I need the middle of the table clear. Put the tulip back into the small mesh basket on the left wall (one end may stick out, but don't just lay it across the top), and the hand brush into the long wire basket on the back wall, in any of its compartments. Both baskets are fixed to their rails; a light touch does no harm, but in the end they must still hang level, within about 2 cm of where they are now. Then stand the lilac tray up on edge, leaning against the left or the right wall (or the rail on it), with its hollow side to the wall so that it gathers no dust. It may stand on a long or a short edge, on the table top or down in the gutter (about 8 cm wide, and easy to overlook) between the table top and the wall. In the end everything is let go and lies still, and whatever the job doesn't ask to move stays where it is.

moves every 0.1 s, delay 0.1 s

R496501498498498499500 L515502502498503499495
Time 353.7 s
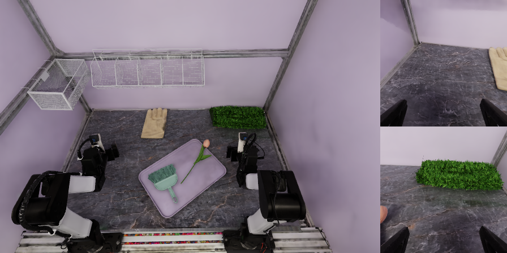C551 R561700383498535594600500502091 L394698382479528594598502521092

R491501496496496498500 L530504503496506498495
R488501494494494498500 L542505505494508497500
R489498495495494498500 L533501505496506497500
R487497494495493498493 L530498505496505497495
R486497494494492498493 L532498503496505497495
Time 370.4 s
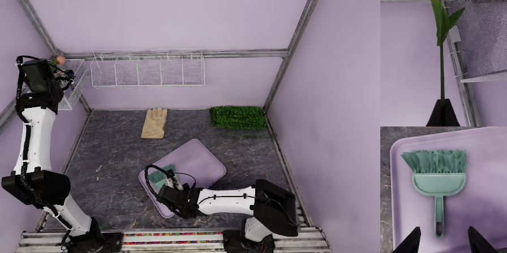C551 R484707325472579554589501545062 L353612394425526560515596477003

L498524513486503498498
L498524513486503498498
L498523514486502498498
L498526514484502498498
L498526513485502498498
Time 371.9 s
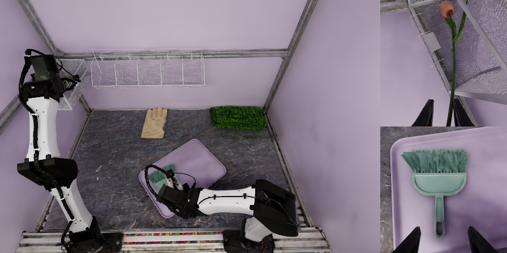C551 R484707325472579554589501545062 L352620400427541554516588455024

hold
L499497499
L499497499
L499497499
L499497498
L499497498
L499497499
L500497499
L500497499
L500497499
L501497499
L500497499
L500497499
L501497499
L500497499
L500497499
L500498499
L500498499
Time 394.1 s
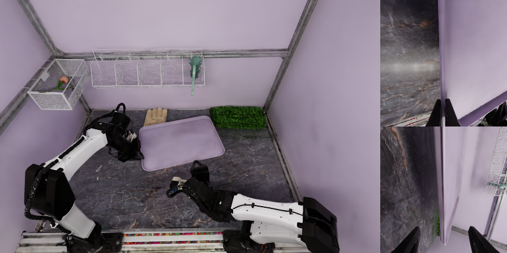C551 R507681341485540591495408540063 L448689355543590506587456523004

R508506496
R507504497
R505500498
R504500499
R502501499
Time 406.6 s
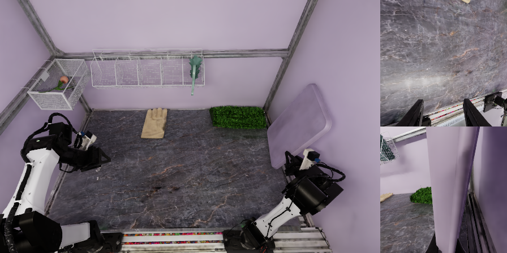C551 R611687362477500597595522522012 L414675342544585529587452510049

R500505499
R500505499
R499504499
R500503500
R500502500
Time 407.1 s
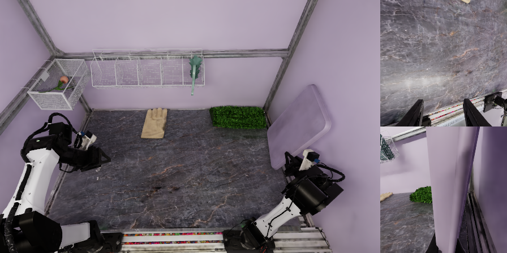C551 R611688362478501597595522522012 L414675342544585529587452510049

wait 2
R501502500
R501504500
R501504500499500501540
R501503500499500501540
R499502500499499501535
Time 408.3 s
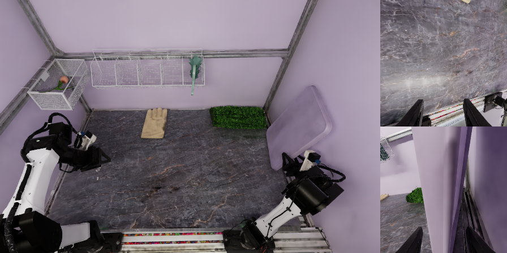C551 R613689362482501598595524518057 L414675342544585529587452510049

R494500487500497499500
R494499475500498497500
R492497466500500496500
R489493464501501495500
R483490469501502494500
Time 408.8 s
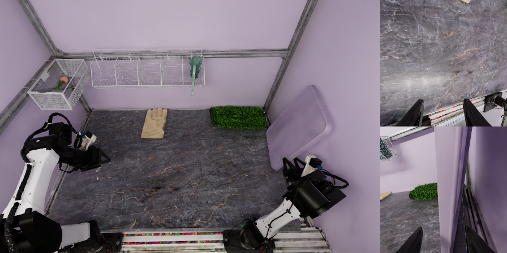C551 R612689354481502598595524518057 L414675342544585529587452510049

R482492474501503495500
R484493481500503495500
R486494487500505497500
R487496491500506498500
R488498493500506500500
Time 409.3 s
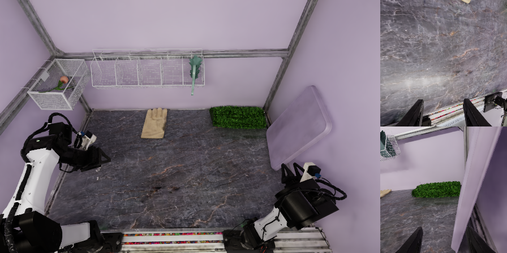C551 R606685346485502599597518514057 L414675342544585529587452510049

R492499495500507500500
R494498496500507500500
R494498497499507500500
R494498496499507500500
R495499497499506500500
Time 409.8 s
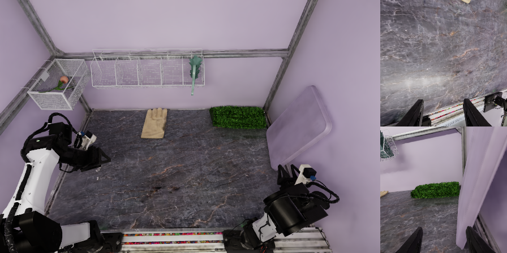C551 R602684344492502600598517508057 L414675342544585529587452510049

R496503498499504501500
R498504500499503502500
R499504500
R498503500
R498502500
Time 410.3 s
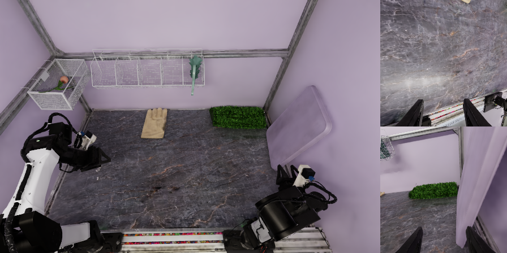C551 R601683343495503600599517504057 L414675342544585529587452510049

R498502500
hold
hold
hold
hold
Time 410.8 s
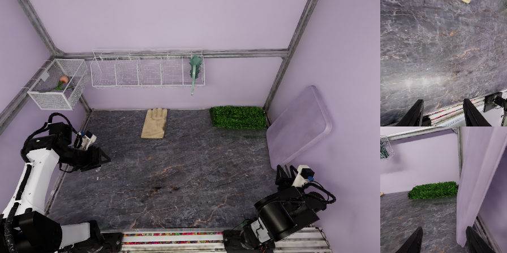C551 R601684343496503600598517503057 L414675342544585529587452510049

hold
hold
hold
hold
hold
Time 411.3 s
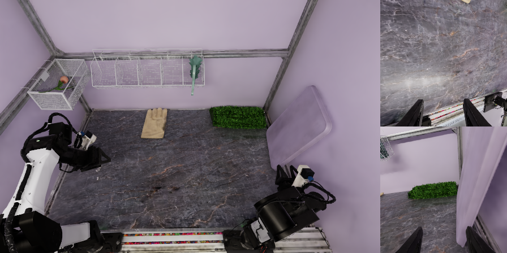C551 R601684343496503600598517503057 L414675342544585529587452510049

hold
hold
hold
hold
hold
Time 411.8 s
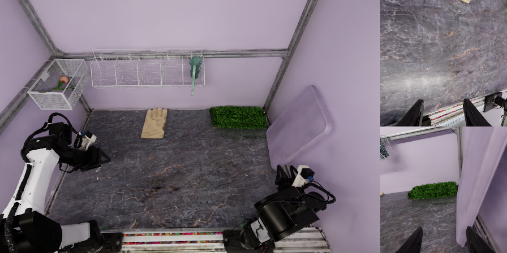C551 R601684343496503600598517503057 L414675342544585529587452510049

hold
hold
hold
hold
hold
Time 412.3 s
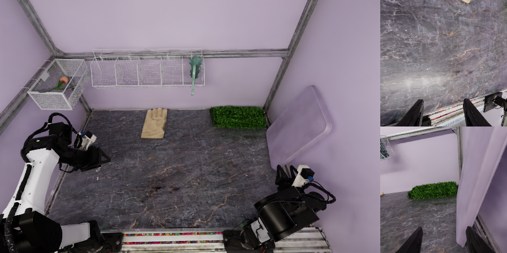C551 R601684343496503600598517503057 L414675342544585529587452510049

done
